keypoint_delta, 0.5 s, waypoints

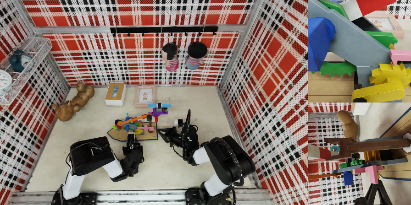R 22 757 435, -82 20 54, 17 98 -11, 0. L -117 819 428, -5 17 98, 100 0 6, 13. Camera 879, 0 77 64, 100 1 0

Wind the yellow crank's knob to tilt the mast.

R500500500500499500500499500 L498488501496501499505500500
